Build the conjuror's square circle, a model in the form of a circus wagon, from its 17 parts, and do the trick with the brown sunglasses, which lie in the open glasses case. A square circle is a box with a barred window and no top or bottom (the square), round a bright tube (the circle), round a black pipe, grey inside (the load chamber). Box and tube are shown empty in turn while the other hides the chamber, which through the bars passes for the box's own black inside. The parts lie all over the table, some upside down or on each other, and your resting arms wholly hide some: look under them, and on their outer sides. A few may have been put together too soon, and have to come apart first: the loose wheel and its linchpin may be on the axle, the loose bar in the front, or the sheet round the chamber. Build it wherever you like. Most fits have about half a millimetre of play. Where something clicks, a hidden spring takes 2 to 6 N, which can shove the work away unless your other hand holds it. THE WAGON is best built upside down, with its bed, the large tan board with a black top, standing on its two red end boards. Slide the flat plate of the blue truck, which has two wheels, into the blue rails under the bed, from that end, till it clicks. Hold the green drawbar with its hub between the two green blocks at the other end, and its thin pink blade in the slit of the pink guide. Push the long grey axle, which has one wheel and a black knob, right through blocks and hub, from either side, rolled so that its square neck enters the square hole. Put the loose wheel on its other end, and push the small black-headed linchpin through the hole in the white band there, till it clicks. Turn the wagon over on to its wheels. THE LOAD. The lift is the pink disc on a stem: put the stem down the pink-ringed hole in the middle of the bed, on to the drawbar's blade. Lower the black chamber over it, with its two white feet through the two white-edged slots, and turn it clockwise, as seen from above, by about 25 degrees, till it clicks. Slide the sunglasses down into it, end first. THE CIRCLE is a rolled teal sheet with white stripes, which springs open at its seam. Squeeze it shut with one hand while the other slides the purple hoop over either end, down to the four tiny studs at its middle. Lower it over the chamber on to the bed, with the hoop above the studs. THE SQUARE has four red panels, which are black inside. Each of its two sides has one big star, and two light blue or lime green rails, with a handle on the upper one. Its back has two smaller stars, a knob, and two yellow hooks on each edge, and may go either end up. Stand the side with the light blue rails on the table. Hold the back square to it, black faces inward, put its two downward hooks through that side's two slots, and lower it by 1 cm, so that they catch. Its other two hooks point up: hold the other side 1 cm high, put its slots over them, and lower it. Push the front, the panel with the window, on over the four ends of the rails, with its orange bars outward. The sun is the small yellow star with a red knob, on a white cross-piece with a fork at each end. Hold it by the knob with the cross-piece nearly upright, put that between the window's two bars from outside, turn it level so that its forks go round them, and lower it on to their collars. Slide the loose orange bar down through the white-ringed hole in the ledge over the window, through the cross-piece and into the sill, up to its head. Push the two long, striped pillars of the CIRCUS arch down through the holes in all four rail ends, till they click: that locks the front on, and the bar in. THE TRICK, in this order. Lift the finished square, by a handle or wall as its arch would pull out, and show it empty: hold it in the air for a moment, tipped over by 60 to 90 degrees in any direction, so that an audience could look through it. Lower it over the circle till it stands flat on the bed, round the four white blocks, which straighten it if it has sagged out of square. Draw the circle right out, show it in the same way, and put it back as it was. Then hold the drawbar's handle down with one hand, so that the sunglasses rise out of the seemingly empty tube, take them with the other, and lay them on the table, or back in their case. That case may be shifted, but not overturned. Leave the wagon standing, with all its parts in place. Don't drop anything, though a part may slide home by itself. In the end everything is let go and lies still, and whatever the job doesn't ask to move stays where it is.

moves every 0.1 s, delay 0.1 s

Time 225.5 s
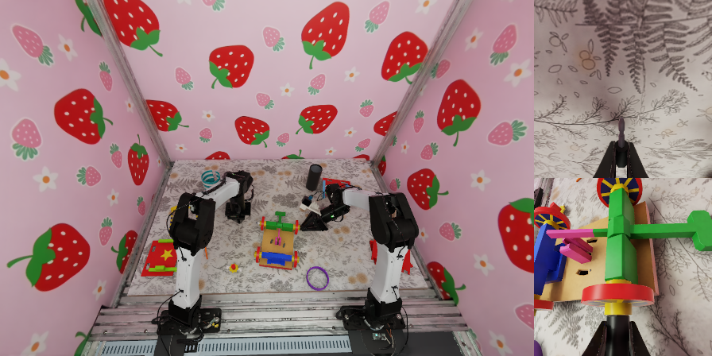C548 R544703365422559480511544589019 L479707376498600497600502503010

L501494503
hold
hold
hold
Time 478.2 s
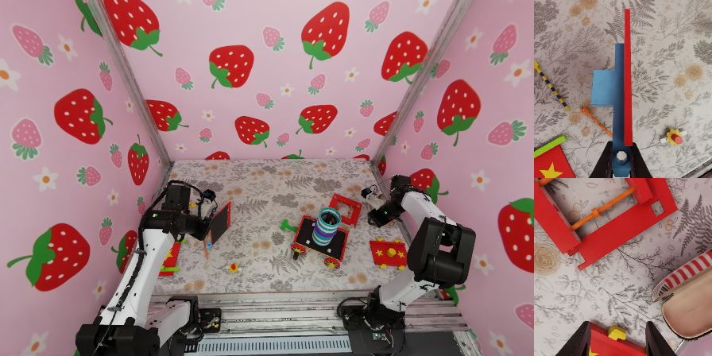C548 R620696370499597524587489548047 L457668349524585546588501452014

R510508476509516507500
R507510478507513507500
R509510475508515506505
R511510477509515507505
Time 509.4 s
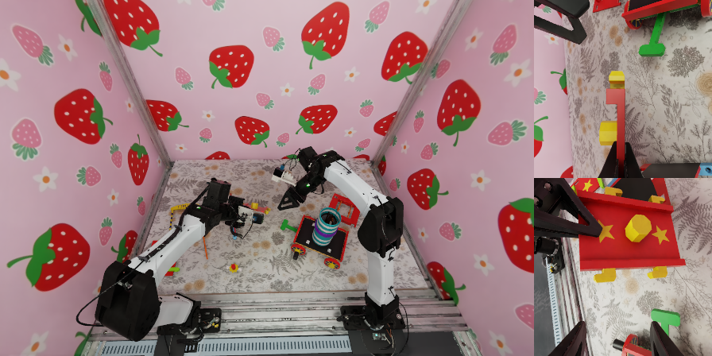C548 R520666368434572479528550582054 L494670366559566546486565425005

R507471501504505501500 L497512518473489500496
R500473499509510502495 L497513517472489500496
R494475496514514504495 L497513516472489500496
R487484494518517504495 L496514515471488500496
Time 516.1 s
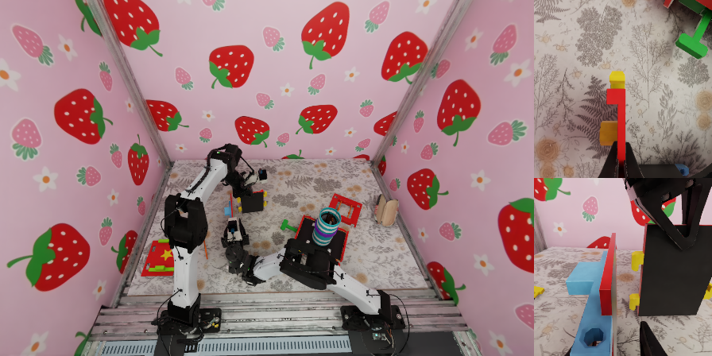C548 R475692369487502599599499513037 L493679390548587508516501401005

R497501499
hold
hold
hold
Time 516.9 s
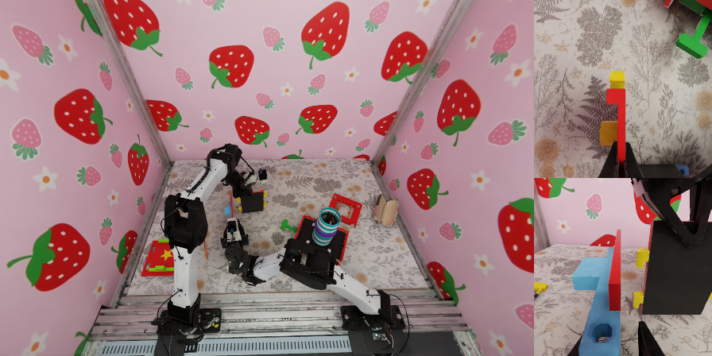C548 R474692369485503599599499515032 L493679390548587508516501401005

R501499500500500500488
R501500500500500500488
R501501500500500499488
R500501500500500499490
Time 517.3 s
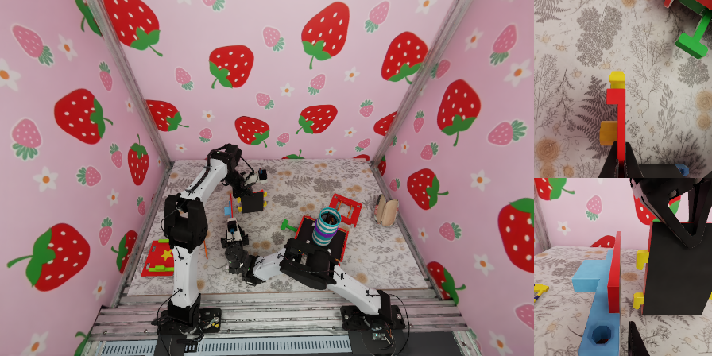C548 R474692369485503599599499515013 L493679390548587508516501401005

R500501500500500500493
R500501500500500500495
R500501500
R501501500
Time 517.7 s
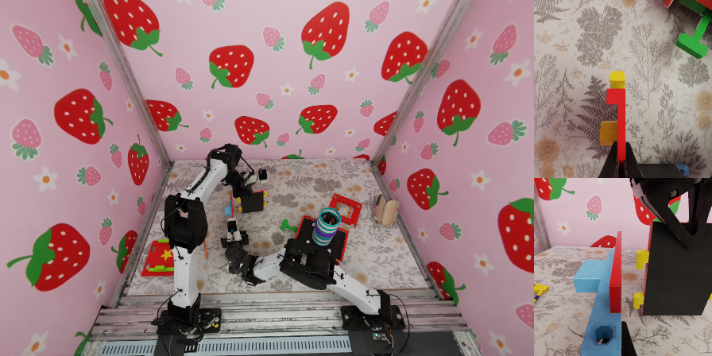C548 R474692369485502599599499515005 L493679390548587508516501401005

hold
R500500500500500500504
R500500499
R500501500
R501501500
L497501500
L494501500
L494501500
L492502499
L493502498
L494502497
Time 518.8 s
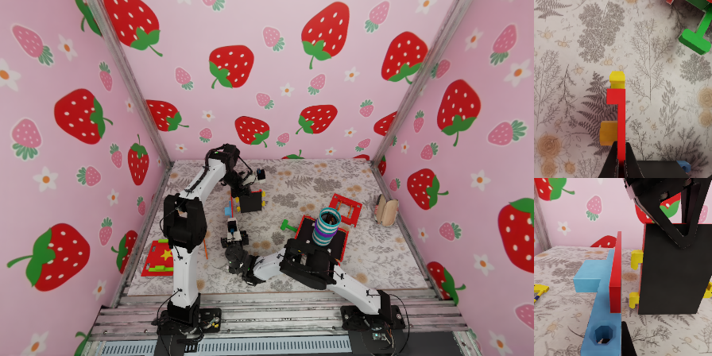C548 R474692369485502599599499515005 L491680390548588508516501401005

L497499498
L499497498
L500496499
L500496499
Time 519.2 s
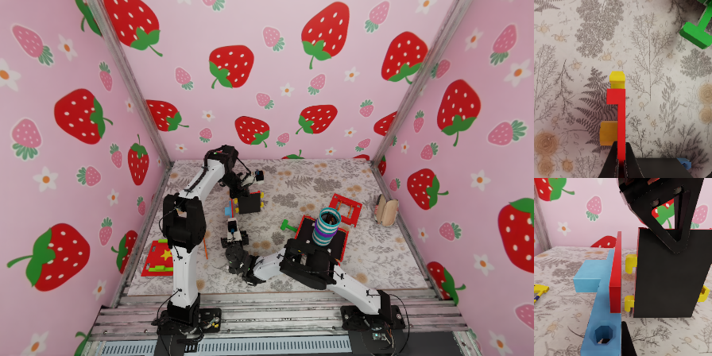C548 R474692369485502599599500515005 L490681390547588508516500401005

L500496498
L501496498
L500495499
L500494500
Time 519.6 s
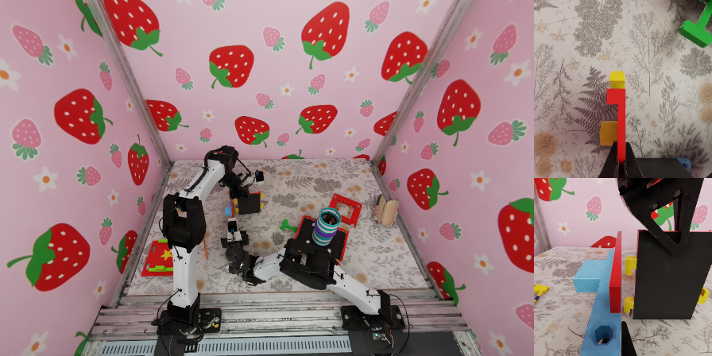C548 R474692369485502599599500515005 L490682390547588507516499401005

L501494500
L501494500
L501495500
L501497500
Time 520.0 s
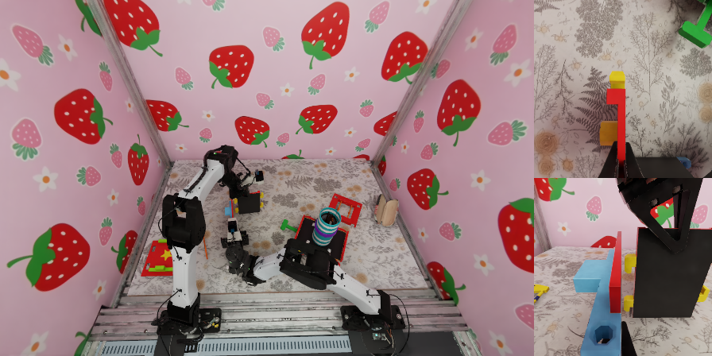C548 R474692369485502599599500515005 L490681390547588508516500401005

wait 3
R502500500500501499500 L499500500
R503500501500502500500 L497501500500499501496
R503500501 L495501500
R502500501 L493500499
R502500501 L491500498500500501496
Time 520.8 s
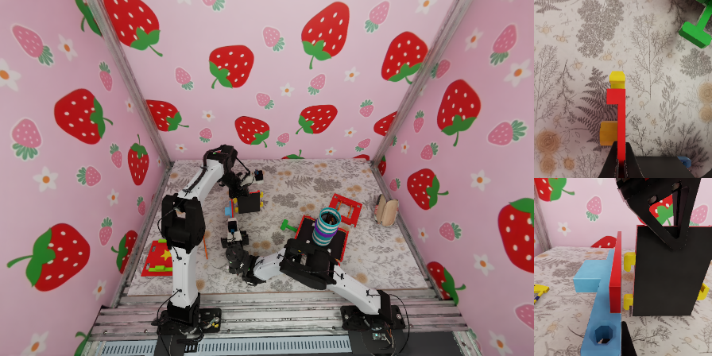C548 R474692369485502599599500515005 L489680390548588509516501401005

L489501497
R500500499500500500500 L493502496
R498500498 L496502496499501501496
R498500498 L498503497
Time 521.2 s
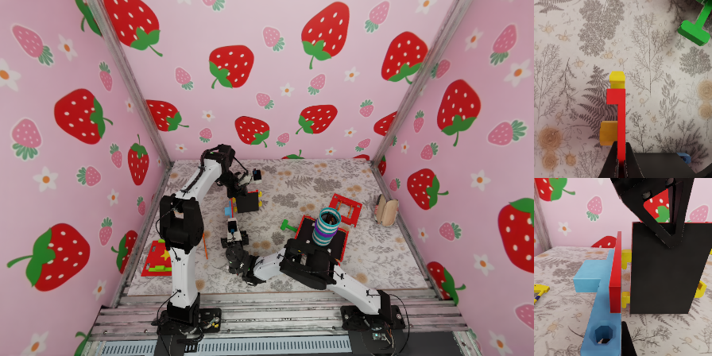C548 R474692369484502599599500516005 L488679390548587509516501401005

L497503497
L498503498
L497503498
L497503498
L497503498
L498503498
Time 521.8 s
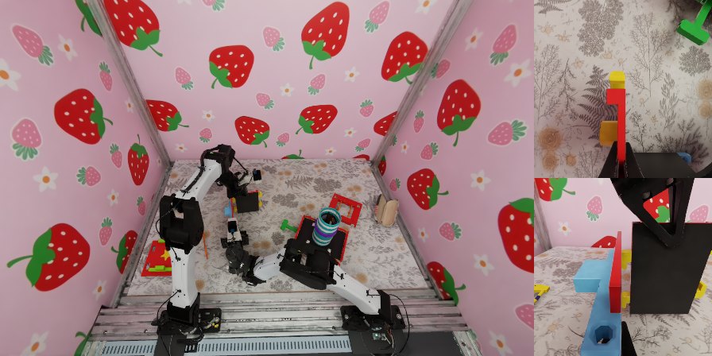C548 R474692369484502599599500516005 L488679390548587509515502401005

L498502498
L498502498
L498502498
L498502499
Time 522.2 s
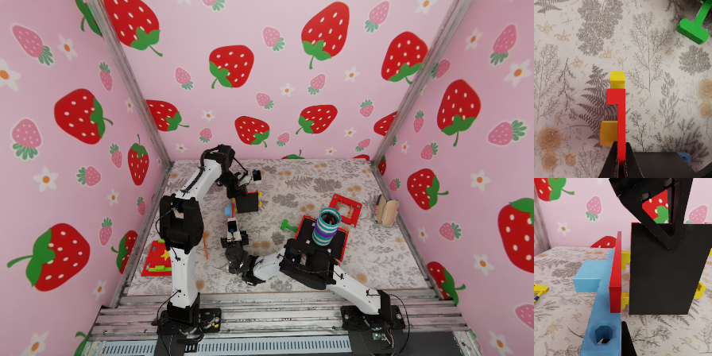C548 R474692369485502599599500515005 L487680389548587508515501401005

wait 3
R504500502500501500500 L496502500
R507501504500503500500 L493502501500499502496
R508501505500503500500 L493502501
R507501504500503500500 L493502500
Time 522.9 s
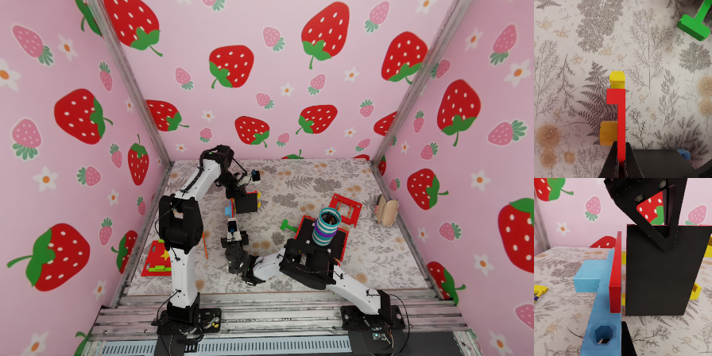C548 R474692369485502599599500515005 L486680389548588508515501401005

R507501503 L492502500
R506501502 L490502500500499502496
R506501502 L491502500
R503501501500501500500 L494502500
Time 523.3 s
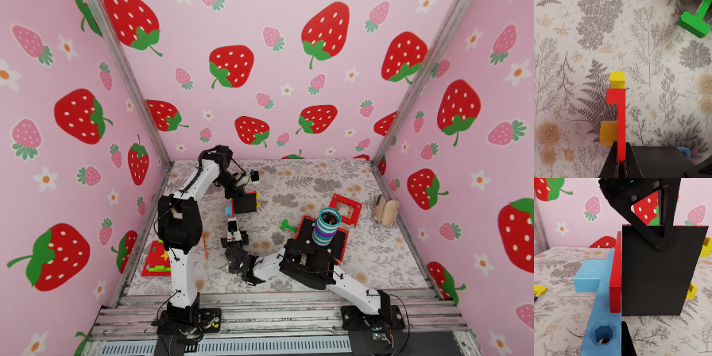C548 R474692369486502599599500514005 L485680389547588508515501401005

R501501499500500500500 L496501500500500501496
L496501501
L496501501
R502500501 L496501501
R502500501 L496501501
R502500501 L496501501
L496501501
L496501501
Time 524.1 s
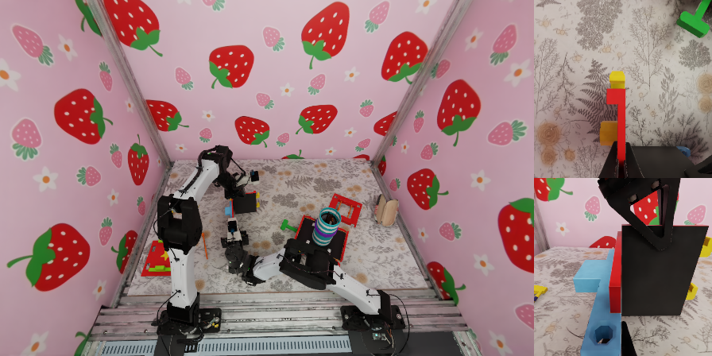C548 R474692369486502599599500514005 L485680389548587508515501401005

L496501501
L497501501
L497501501
L498501501
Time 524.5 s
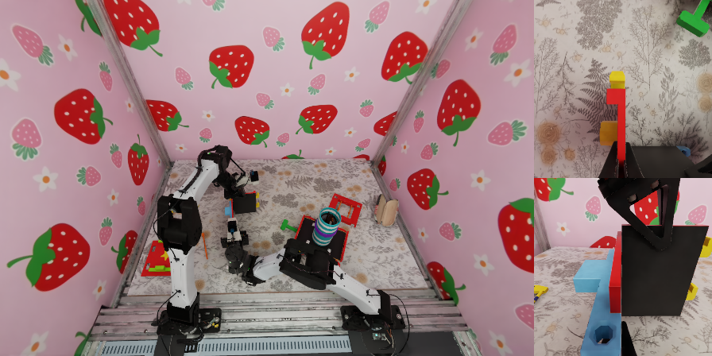C548 R474692369485502599599500515005 L485680389548587508515501401005

R502501499 L498501501
R502501499 L498501501
R502501500 L498501501
R502501500 L498501501
R502501500
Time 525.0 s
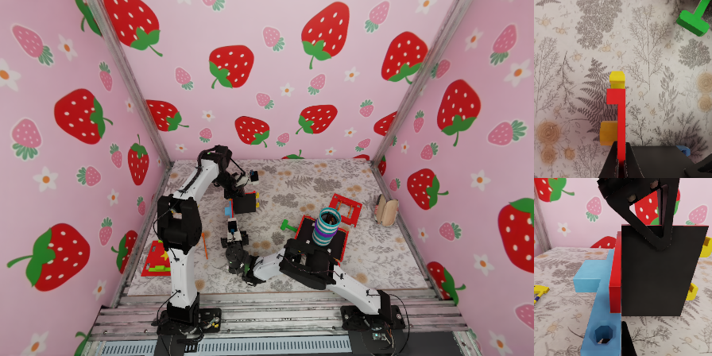C548 R474692369485502599599500515005 L485680389547588508515501401005

R504501502 L497504500499499501496
R506501504499503500500 L494508499498499502496
R506501503 L495511498497499503496
R505501503 L496514497496499503496
R505501503 L495518496495499503496
R505501503 L495521496494498504496
R505501503 L495521496494498504496
R505501503 L495520496494499504496
R505501503 L495522496494499504496
R505501503 L495524496494499504496
R505501503 L495526496494498504496
R505501503 L495527496494499504496
R505501503 L495528495494499504496
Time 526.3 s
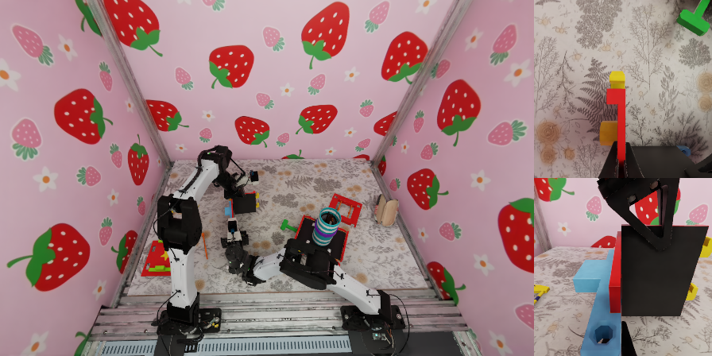C548 R474692369485502599599500515005 L485680389547588508515501401005

R505500502 L495529495494499504496
R505500502 L495528495494498503496
R504501502 L495526495494499503496
R503500501 L496519496496499503496
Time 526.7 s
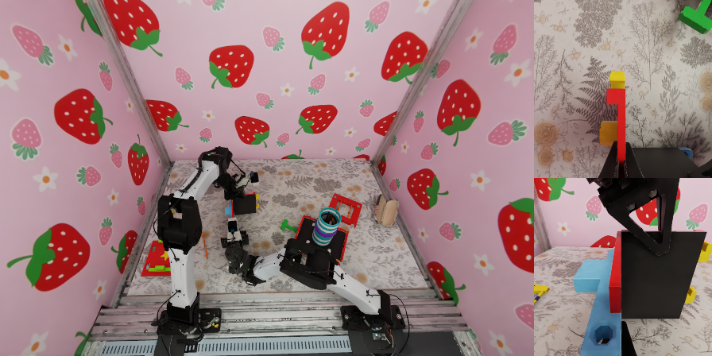C548 R474692369485503599599500515005 L485682389547588508515501401005

R502500501500501499500 L497514497497499502496
R501500500 L498512498498499502496
R501500499 L499509498
R500500499501500500500 L499506499499499501496
R499499499 L500504499500500500496
R499499498 L501502500
R498499498
R499499498
R499499498
R499500498
R499499498
R499499498
R499500498
R499499499
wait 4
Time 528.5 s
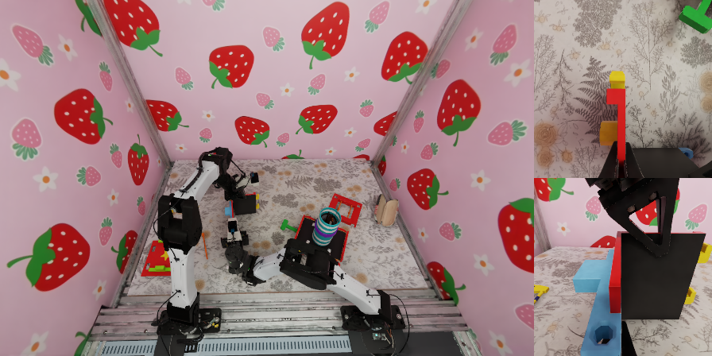C548 R474692369485502599599500515005 L485682389547588508515501401005

L500502499
L500502499
R499500499500499500530 L500502499500500500530
R499499499500499500530 L499502499500500500530
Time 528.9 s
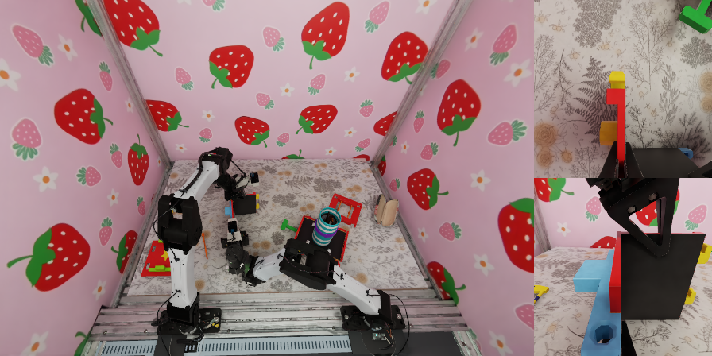C548 R475692369487502599599500513010 L485683389547588508515501401009

R493499499500496500519 L502500499500500499521
R486497498500491501500 L507495500501501497500
R485497498500490501500 L508495500501501496500
R485497498500490501500 L507495500501501497500
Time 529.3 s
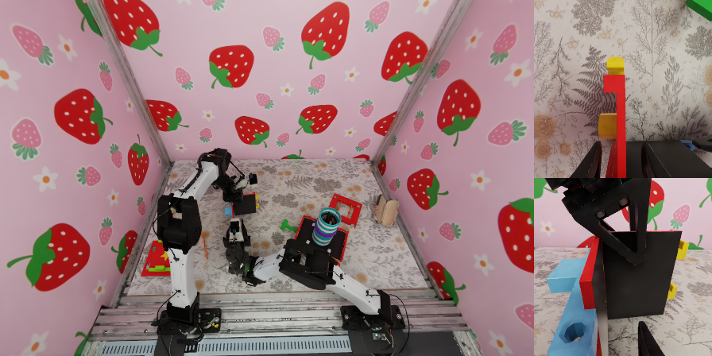C548 R478693369493502600600499507034 L482684389544589508516500401033

R486497498500491501500 L507495499501501497500
R489497494500493501500 L504491499500501497500
R493497491500495501500 L501487500500501497500
R497497486500497501500 L497482499
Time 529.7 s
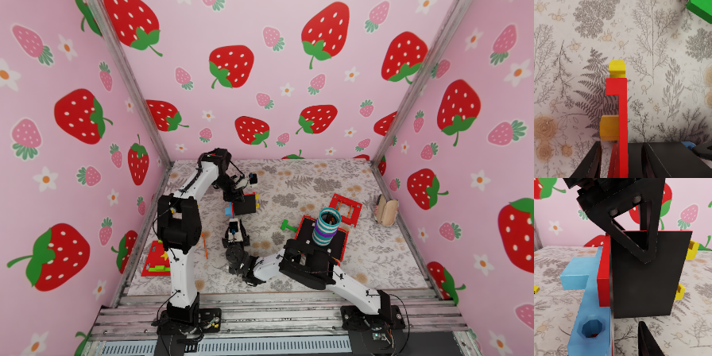C548 R477694369489503599599498511034 L483683389545589508516501401033

R498495484500498502500 L495479499
R497491482500498503500 L493482497
R496487483501498505500 L492484497
R498484486501499505500 L493486496
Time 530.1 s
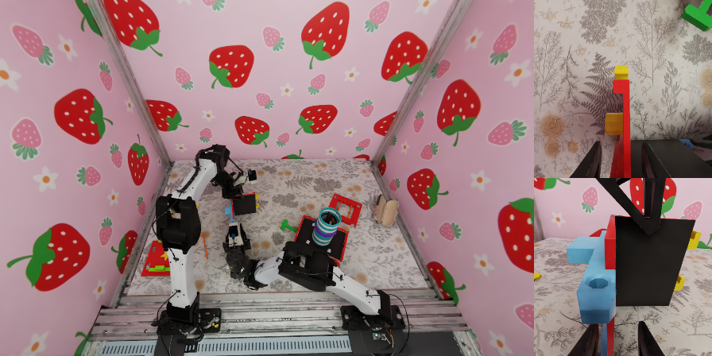C548 R477697366487504599599495514034 L482679390546588509516502401033

R499482489501500506500 L495486497
R499481489501500506500 L495487496
R499479488501500507500 L495486497
R499478489501500507500 L495488497
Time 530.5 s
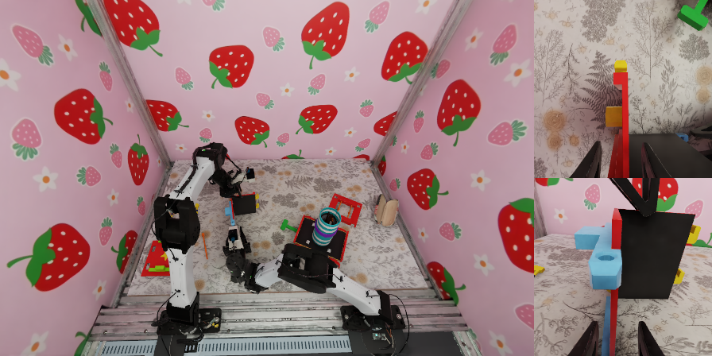C548 R477698363486505599599494514034 L481677389546588509516501401033

R498477492501500507500 L497490498
R498478494502500507500 L498492498
R498478496502501507500 L499493499
R498479496501501507500 L499493499
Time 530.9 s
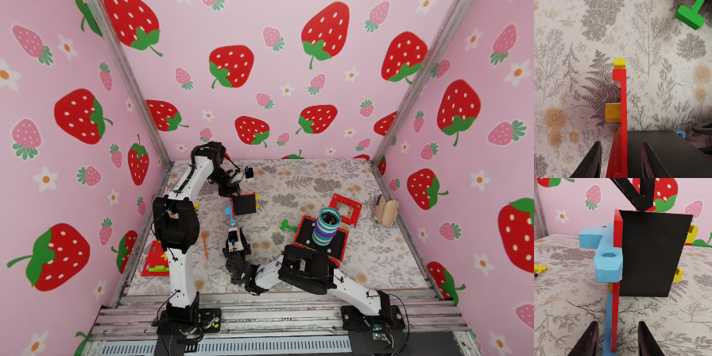C548 R477698362486504599599495514034 L480675389546588508516501401033

R498481496501500506500 L499494500
R498482496501500505500 L499494500
R498487497501500504500 L499495500
R499495499 L500497500
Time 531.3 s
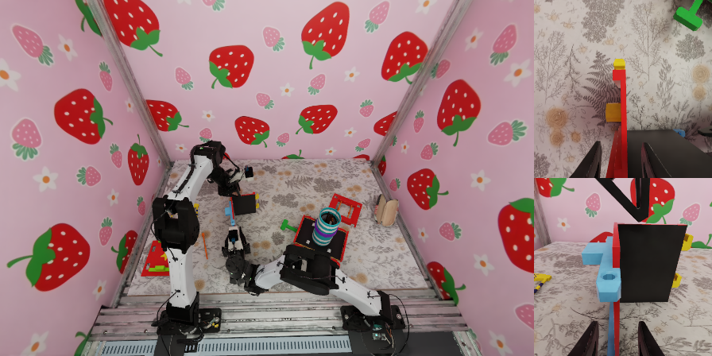C548 R476693361486503599599499514034 L480674389547588509516501401033

hold
hold
hold
hold
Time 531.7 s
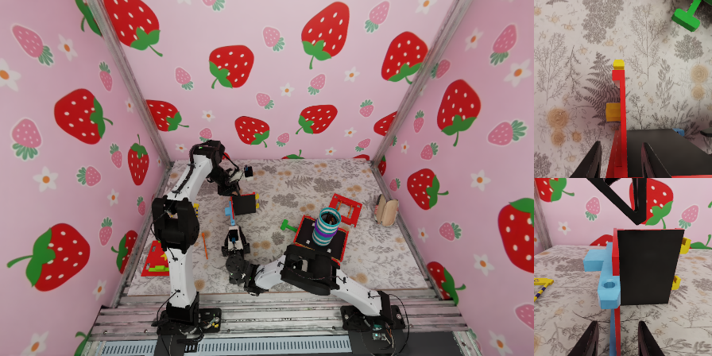C548 R476692361486502599599500514034 L480673389547588508515501401033

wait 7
R500502500
R500503500
R501503500
R509498496496496499500 L499486499503499499500
R518494492493493500500 L498471498505499498500
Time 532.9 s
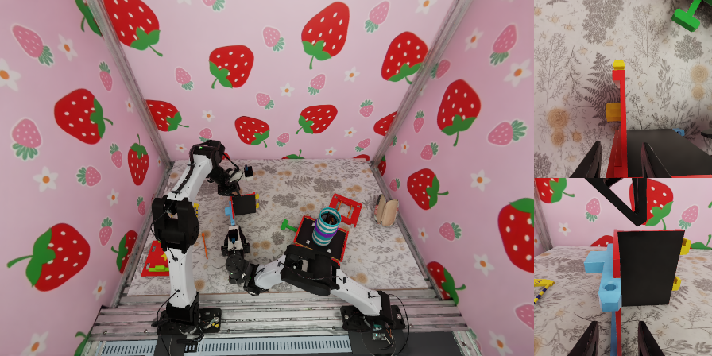C548 R476692361486502599599501514034 L480673389547588508515501401033

R526489488490490500500 L497458497508498497500
R527477486488487503500 L486462486508492497506
R528476485486485504500 L476473474506486497506
R523486488487487502500 L476488474502485498500
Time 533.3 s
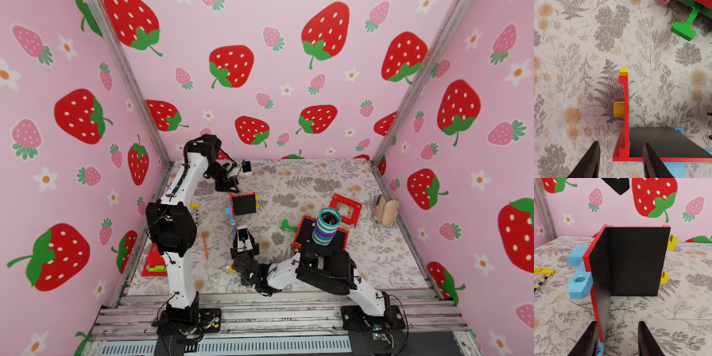C548 R485689357478511597597502522034 L478664387548586516518508402037

R523494486487486500500 L475502480501483498500
R525499486486486498500 L474514485501482499500
R527501487486487496500 L475520484499483499500
R528494488486487498500 L472517484500482500506
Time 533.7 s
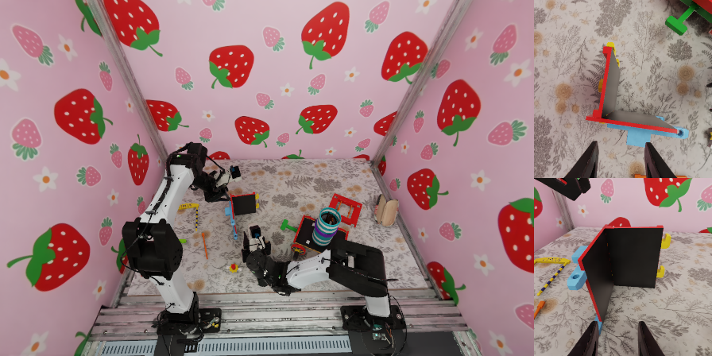C548 R492684352465522591594507535034 L470663376547585523533507406039

R529494486486486499500 L470515485502481500506
R529499486486487497500 L471516485501482501500
R529500484486486497500 L469518483501481502505
R529500483485485497500 L469519483501480502505
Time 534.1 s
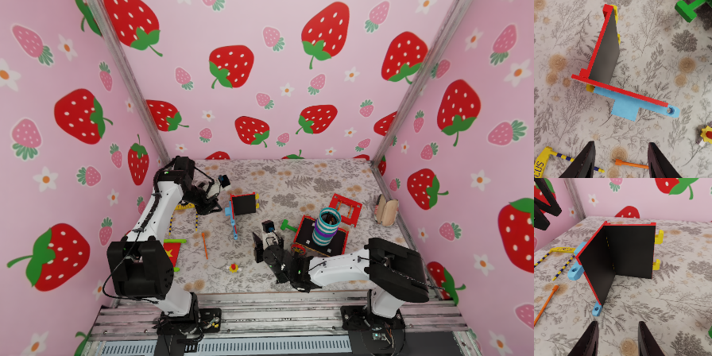C548 R500678348452532582588514546034 L461668368544584531550505414046

R530503483486486496500 L470519483500482502500
R530502482486486496500 L468519482500481502500
R531503480485484495500 L467519482500481502500
R530507480485485495500 L470521481499482502500
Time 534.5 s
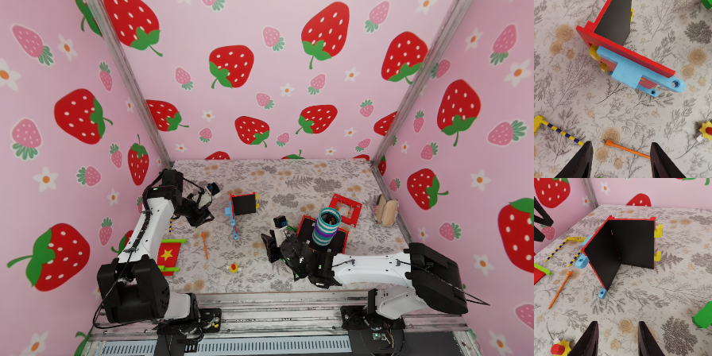C548 R508674345444539573582519554034 L454672361539584537563504422048

R531506479485485495500 L469520480499482502508
R531508476484484494500 L468521479499481502508
R530510476485484494500 L469521479499482502500
R530510476485484494500 L469522478498482502500
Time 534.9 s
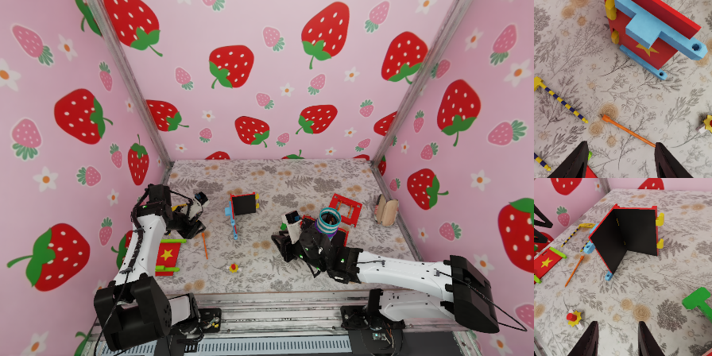C548 R518669341435548559575528561034 L444678352532585543577503437055

R528510475486483494500 L468522477498482502500
R525511476487484494500 L470522478498483502500
R524507475488485495500 L470522476498483502505
R523503476488485496500 L469522475498483502505
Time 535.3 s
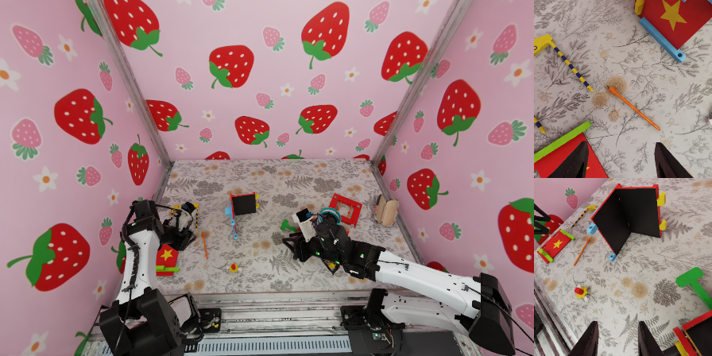C548 R525670337431555547569533564034 L436682346525585547586502450056

R521499478490486497500 L471522476498484502500
R521494479491486498500 L471522475497484502500
R521493478491485498500 L471523474497485502500
R520493479491486498500 L473522475498486502500
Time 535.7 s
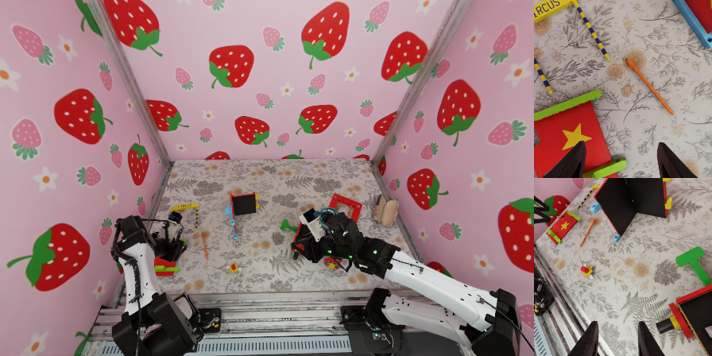C548 R532669334429561535565538567034 L427687338516585549595501468059

R526492477489484498500 L473523473498487501500
R532492474487482498500 L473523473498487501500
R533492473488482498500 L476521476498488501500
R535493471488482496500 L478521476498489501500
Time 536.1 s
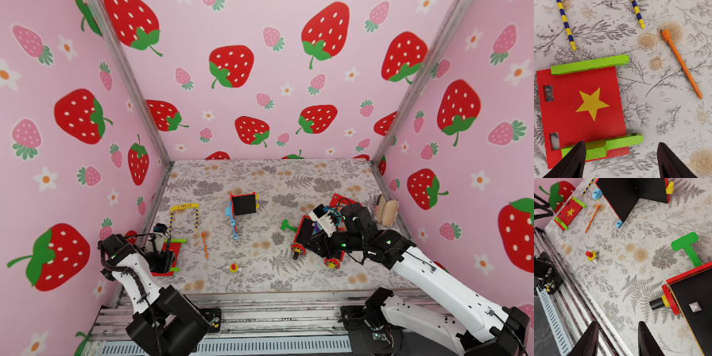C548 R543665333428565523560543567034 L416693328505587550599500489059

R537496471487482495500 L477522476499489500500
R539496474487484494500 L476522475498488500500
R539499481492488492500 L486518484499493499500
R538501486496492490500 L496512493
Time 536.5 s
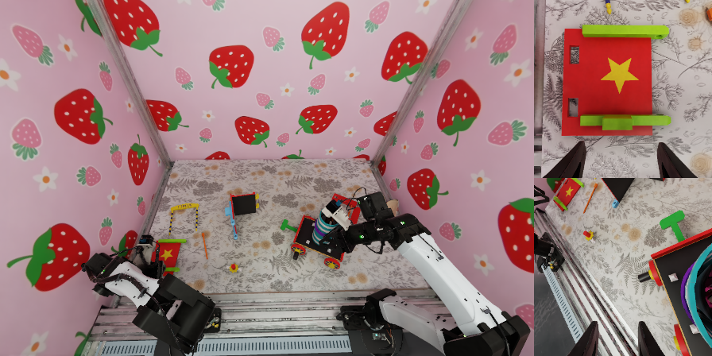C548 R554663332431572512559544568034 L409697322499587549600500503059

R532501491499495491500 L501509498
R531503501503499488500 L503508499
R531507510506503485500 L503509498
R533509518509507483500 L504509498
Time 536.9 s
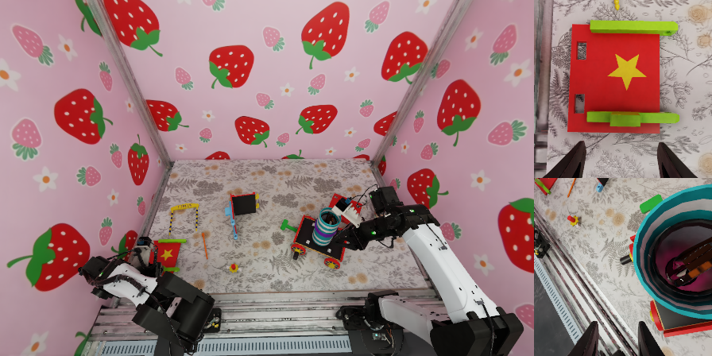C548 R564663334439578513563537568034 L408697321497587549600501503059

R533509523511510483500 L503507498
R531508526512510484500 L502504499
R528506525512510485500 L500501500
R525506521510510487500
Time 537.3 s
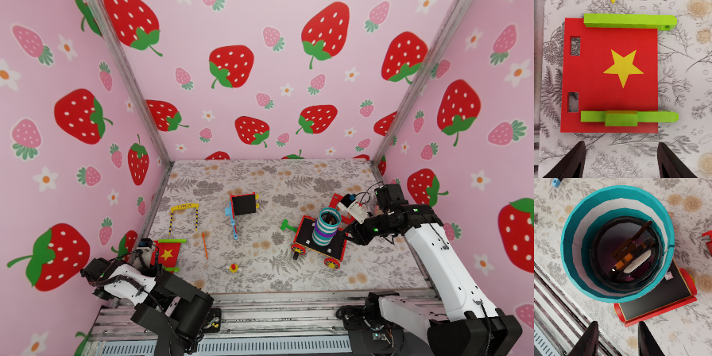C548 R573666342455585527574519565034 L409699321499587549600500502059

R521507516507509490500
R517508512504509493500
R514508509502508495500
R512508507501507497500
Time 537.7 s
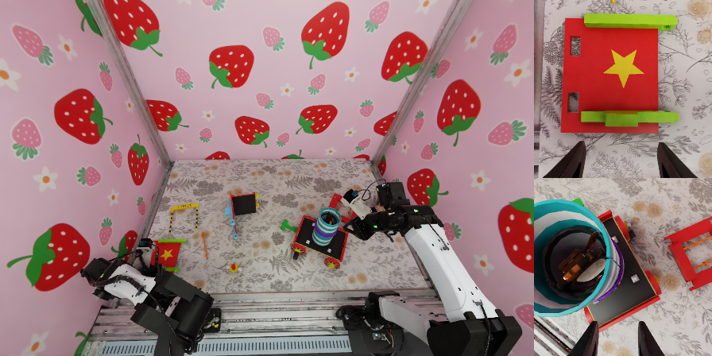C548 R578666349466586538580505560034 L409699321499587549600500502059

R510508505501506497500
R509509504500506498500
R508509503500505498500
R508509503500505498500
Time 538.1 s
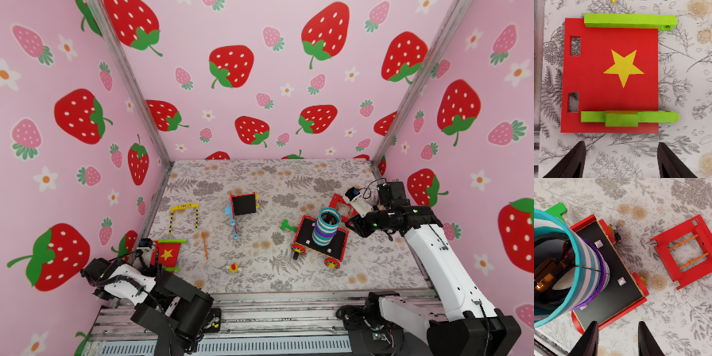C548 R581666352471585543583500556034 L409699321499587549600500502059

R507508501499504498500
R505508499498503499500
R504508497498502500500
R503507496
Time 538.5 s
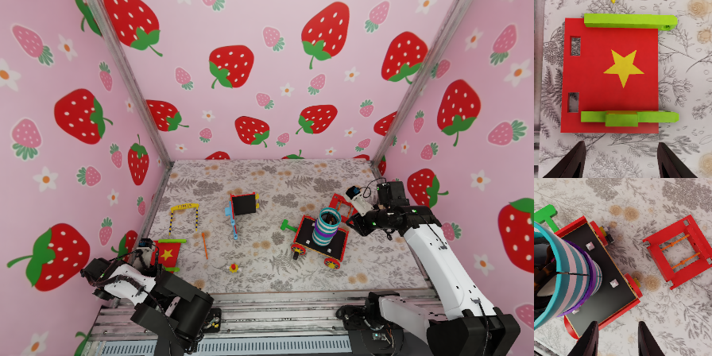C548 R582667354474585545584497554034 L409699321499587549600500502059

R502507495
R502507494497501500500
R501506495
R501503496
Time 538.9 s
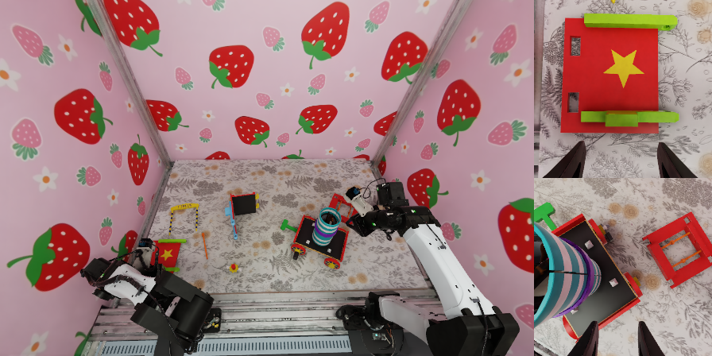C548 R583668353474586544584498553034 L409699321499587549600500502059

R501502497
R501501497
R500500497
R500500498
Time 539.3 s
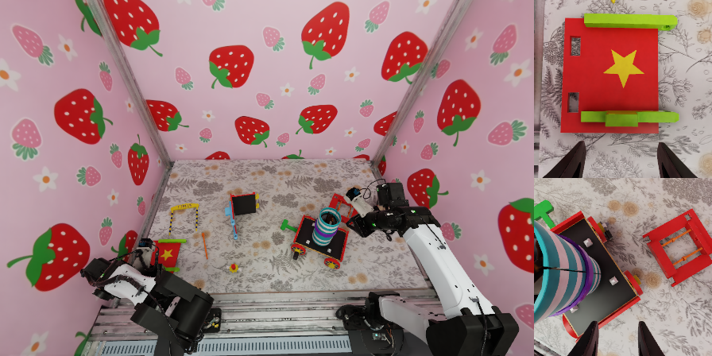C548 R583669353474586544585498553034 L409699321499587549600500502059

hold
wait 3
L500505504
L500510507
L499514509
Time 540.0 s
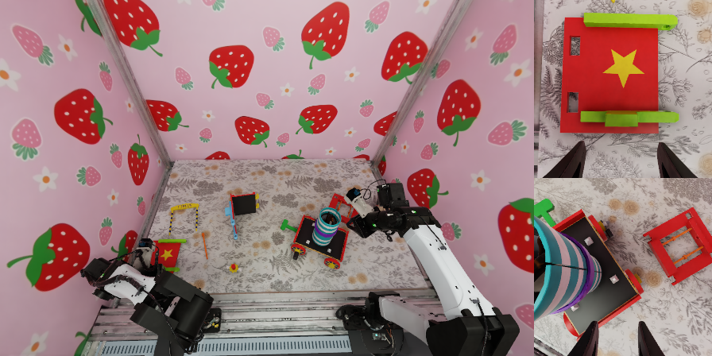C548 R583669352474586544585498553034 L409700321499587549600499502059

L497513510
L494509509501499504500
L492507507501498504500
L492507506500498504500
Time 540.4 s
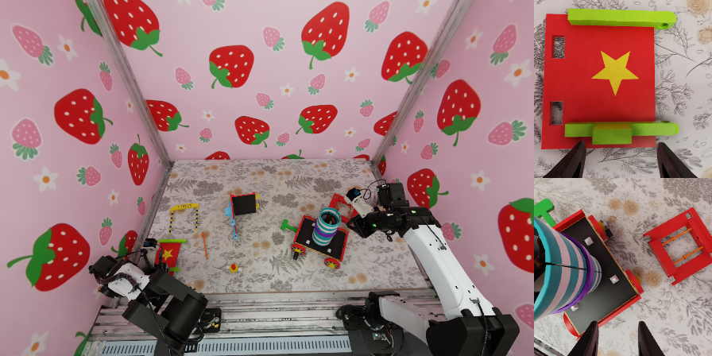C548 R583669352474586544585498553034 L411704323502587549600498501059

L492507506500498504500
L493508506500499503500
L493508505499499503500
L493506503499499503500
